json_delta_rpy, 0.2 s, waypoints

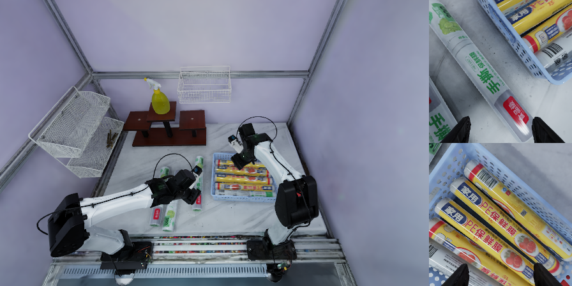R 353 -199 159, 29 12 -95, 57 -82 7, 62. L 227 28 119, 43 -33 -84, -62 -79 -1, 62. Camera -119 -71 884, 63 0 -78, -1 -100 -1

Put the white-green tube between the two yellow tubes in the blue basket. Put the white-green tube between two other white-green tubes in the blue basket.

{"right": {"position": {"x": 1.5, "y": 26.3, "z": 2.0}, "rotation": {"roll": 2.3, "pitch": -2.9, "yaw": -8.8}, "grip": 0.71}, "left": {"position": {"x": -5.1, "y": 24.0, "z": 7.8}, "rotation": {"roll": -1.6, "pitch": -1.9, "yaw": 9.0}}}
